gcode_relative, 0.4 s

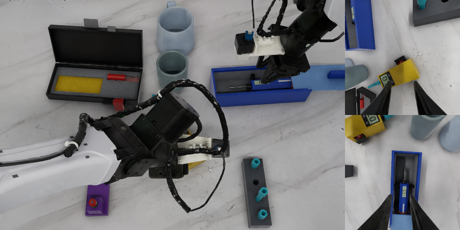R 444 -194 95, -2 37 -93, 99 12 3, 35. L 280 -13 52, 36 -35 -87, -93 -2 -37, 44. Camera 10 -4 703, 47 1 -88, 0 -100 -1

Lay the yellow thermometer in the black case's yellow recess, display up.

T1 G91 G1 X6.8 Y-5.7 Z-1.6 A-1.1 B-0.5 C-0.8 S34.2
T2 G91 G1 X0.1 Y-4.0 Z-0.3 A5.9 B5.5 C7.6 S52.9
